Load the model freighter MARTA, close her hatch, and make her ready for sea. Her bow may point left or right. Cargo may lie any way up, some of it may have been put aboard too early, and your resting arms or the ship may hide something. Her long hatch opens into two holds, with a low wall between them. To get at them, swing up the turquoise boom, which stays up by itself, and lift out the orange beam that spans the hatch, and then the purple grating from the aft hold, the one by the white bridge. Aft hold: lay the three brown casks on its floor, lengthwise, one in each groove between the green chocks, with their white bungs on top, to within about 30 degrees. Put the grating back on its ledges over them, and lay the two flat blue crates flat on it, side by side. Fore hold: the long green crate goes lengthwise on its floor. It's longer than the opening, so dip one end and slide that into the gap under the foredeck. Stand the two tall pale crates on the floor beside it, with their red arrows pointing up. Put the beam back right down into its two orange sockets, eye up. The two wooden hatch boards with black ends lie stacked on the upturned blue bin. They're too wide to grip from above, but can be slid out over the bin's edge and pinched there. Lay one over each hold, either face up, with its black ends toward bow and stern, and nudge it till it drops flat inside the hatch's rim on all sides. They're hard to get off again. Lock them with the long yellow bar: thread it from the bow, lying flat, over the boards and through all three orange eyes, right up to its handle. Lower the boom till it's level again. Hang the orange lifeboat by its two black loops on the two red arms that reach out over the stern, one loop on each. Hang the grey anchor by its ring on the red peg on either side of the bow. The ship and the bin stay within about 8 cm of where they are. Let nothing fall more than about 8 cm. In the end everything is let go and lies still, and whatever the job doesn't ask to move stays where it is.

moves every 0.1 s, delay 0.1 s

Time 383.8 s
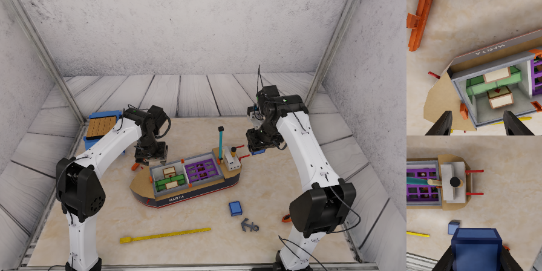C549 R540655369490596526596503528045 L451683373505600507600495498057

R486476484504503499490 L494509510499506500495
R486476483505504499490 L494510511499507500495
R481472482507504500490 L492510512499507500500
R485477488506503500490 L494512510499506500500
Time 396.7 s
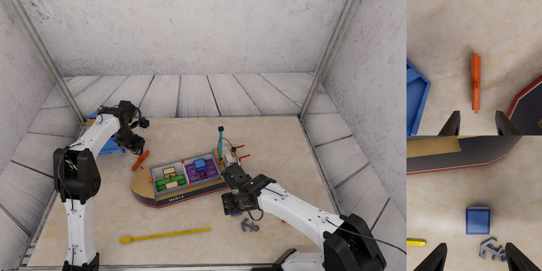C549 R528699339495596529598500518071 L427696397509598516587500451039

R501510502
R500508500
R499507499
R500507498
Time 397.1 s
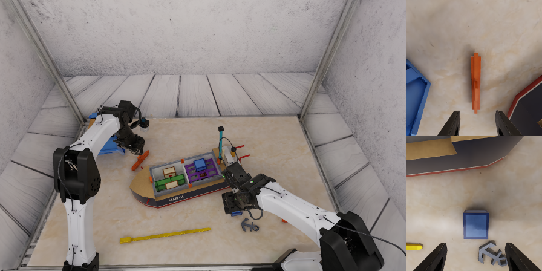C549 R528700340495596529598500518071 L427696397509598516587500451039

R500507498
R500507498
R500506498
R500503499
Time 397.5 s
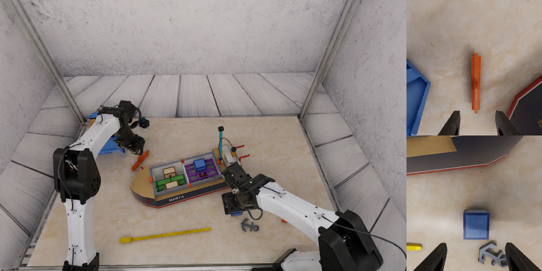C549 R528701339495596527598500518071 L427696397509598516587500451039

hold
hold
hold
R498509505501500501500
R497517510503500502500
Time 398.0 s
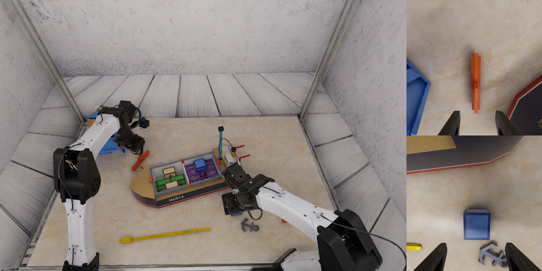C549 R528702339494596527598501518071 L427696397509598516587500451039

R497516510503500502500
R497515508503500501500
R496511508503500501500
R497512505
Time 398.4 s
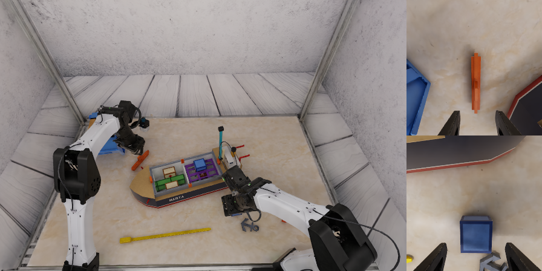C549 R528708341494596528598501518071 L427696397509598516587500451039

R499512504
R499508504501500500500
R499506504
R499506503
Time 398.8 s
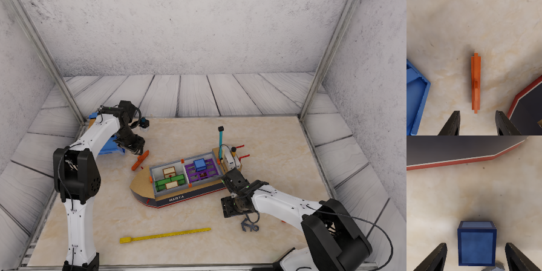C549 R527712341494596527598501518071 L427696397509598516587500451039

R500508502
R501508501500500499500
R500506502
R500503502
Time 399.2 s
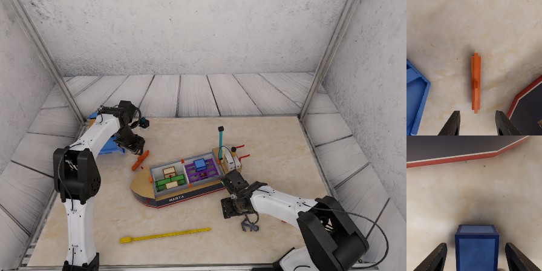C549 R528715341495596527598500518071 L427696397509598516587500451039

R500501502
hold
hold
hold
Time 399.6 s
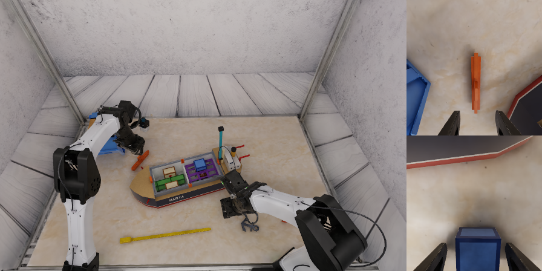C549 R527715341494596527598501518071 L427696397509598516587500451039

hold
R501500500500501500460
R501500500500501500460
R501500500500501500479
R501500500500500500491
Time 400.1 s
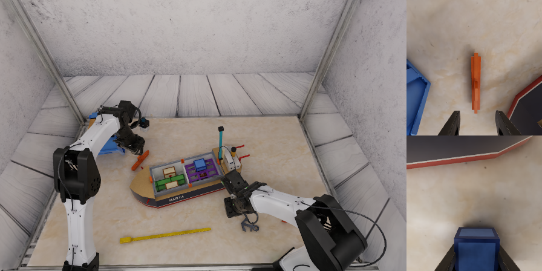C549 R527715341495596527598501518041 L427696397509598516587500451039

R501500500500500500491
R500500500500500500491
R500495499
R501491499
R501482499
R499473501
R498472504
R497476505
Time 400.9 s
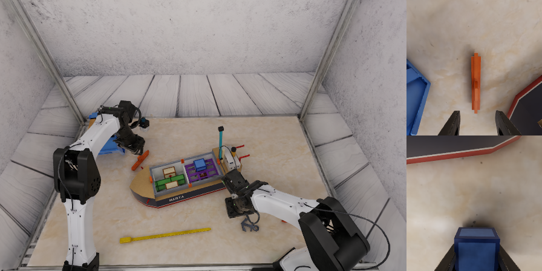C549 R528711341495596527598500517042 L427696397509598516587500451039

R498485502
R499490501
R498490503
R497489504
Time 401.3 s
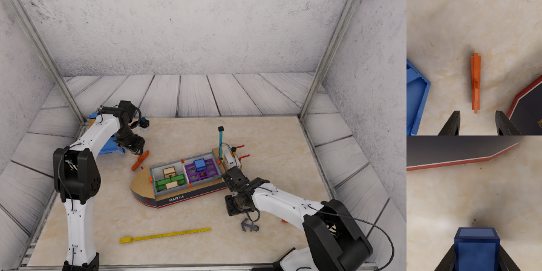C549 R528710341496597526598500517042 L427696397509598516587500451039

R496489505
R496490505
R497494504
R499498501
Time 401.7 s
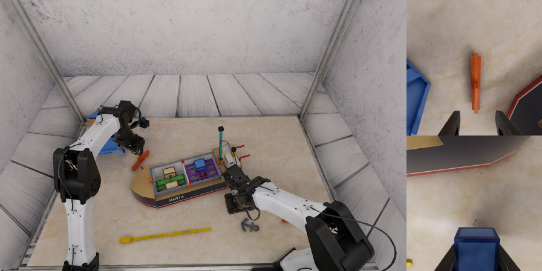C549 R527707342494596528598501517042 L427696397509598516587500451039

hold
hold
R493479493
R487459487499499500490
R479443485500498500490
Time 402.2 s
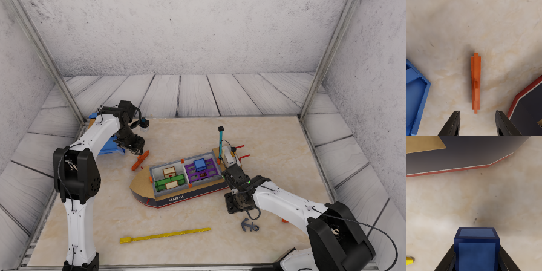C549 R526702341494596527598501519042 L427696397509598516587500451039

R477441484499498500490
R479462492497499497490
R479480501496499496490
R481495507495500495490
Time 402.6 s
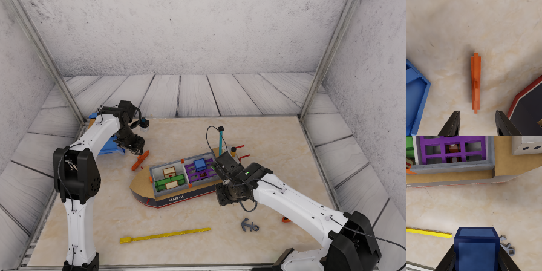C549 R515683341488594531597504524042 L427696397509598516587500451039

R479504517496499496490
R477507525498499497490
R475508531499498498490
R476512535499497498490
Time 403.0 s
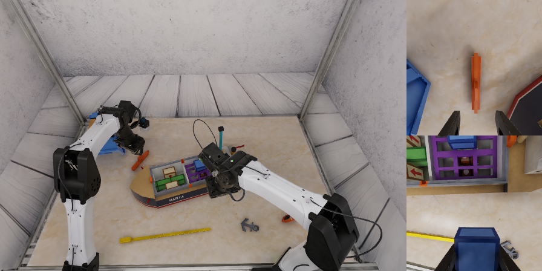C549 R508684347491596527597502526042 L427696397509598516587500451039

R478513539500497499490
R481514539
R487512529
R488510525
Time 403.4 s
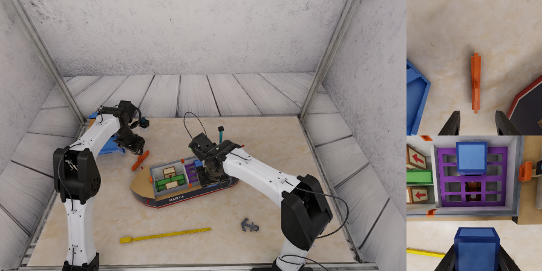C549 R502687358492596528596500527042 L427696397509598516587500451039

R489509522
R489509523499498501490
R491511519
R493511515
